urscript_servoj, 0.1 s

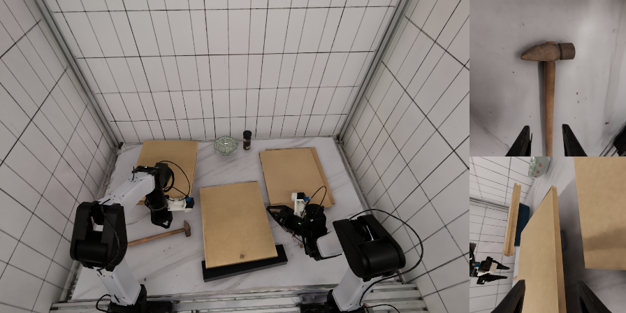R joints 13 100 20 57 -35 58, 332 -134 72, 61 72 -33, 5 -45 -89, 55. L joints -7 102 72 -68 4 66, 280 260 79, -15 -5 -99, -94 -30 15, 31. Camera -113 1 919, 65 1 -76, 2 -100 0
servoj([0.2210, 1.7495, 0.3455, 0.9927, -0.6056, 1.0046]) # right
rq_move(103) # right
servoj([-0.1136, 1.7851, 1.2633, -1.1931, 0.0646, 1.1501]) # left
rq_move(171) # left

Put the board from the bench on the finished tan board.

servoj([0.2351, 1.7709, 0.3592, 0.9938, -0.6062, 1.0061]) # right
rq_move(101) # right
servoj([-0.1065, 1.7764, 1.2499, -1.1793, 0.0645, 1.1385]) # left
rq_move(89) # left
